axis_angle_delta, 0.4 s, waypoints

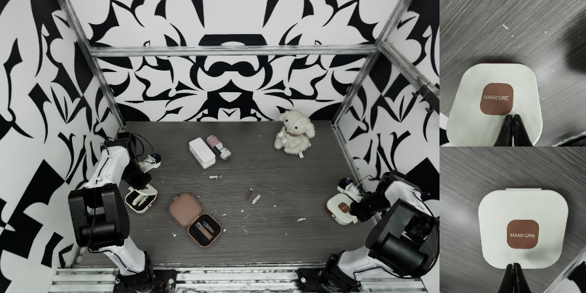R 216 -447 62, 15 9 -98, 52 -85 0, 0. L 307 357 107, 3 -3 -100, -60 -80 1, 0. Camera -122 67 885, 63 -1 -78, -1 -100 1

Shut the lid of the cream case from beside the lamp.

right position: 0.0 0.0 0.0; rotation: -0.47 0.48 -0.74 0.3
left position: -2.2 2.2 -2.7; rotation: -0.58 -0.72 -0.37 4.8
